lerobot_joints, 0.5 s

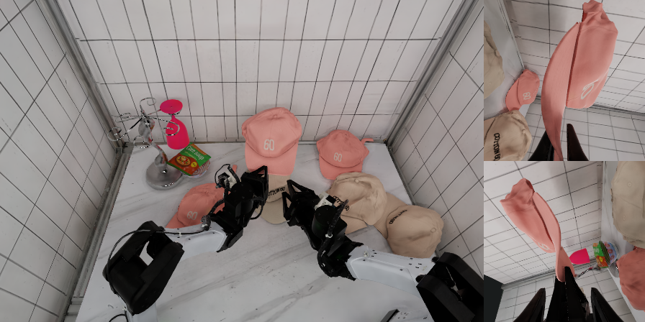R joints 38 84 33 46 15 107, 365 -75 214, 92 38 -9, -19 22 -96, 45. L joints -42 103 56 43 -17 -100, 426 -9 226, 90 -43 -8, 14 10 99, 10. Camera -96 61 903, 64 0 -77, -1 -100 0
{"right_j1.pos": 37.6, "right_j2.pos": 84.4, "right_j3.pos": 33.1, "right_j4.pos": 46.1, "right_j5.pos": 15.0, "right_j6.pos": 107.4, "right_grip.pos": 49, "left_j1.pos": -41.5, "left_j2.pos": 103.3, "left_j3.pos": 55.8, "left_j4.pos": 43.2, "left_j5.pos": -16.5, "left_j6.pos": -99.9, "left_grip.pos": 11}

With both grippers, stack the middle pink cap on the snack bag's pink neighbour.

{"right_j1.pos": 37.3, "right_j2.pos": 83.8, "right_j3.pos": 34.5, "right_j4.pos": 45.9, "right_j5.pos": 14.8, "right_j6.pos": 107.9, "right_grip.pos": 50, "left_j1.pos": -41.5, "left_j2.pos": 103.3, "left_j3.pos": 55.8, "left_j4.pos": 43.2, "left_j5.pos": -16.5, "left_j6.pos": -99.9, "left_grip.pos": 0}
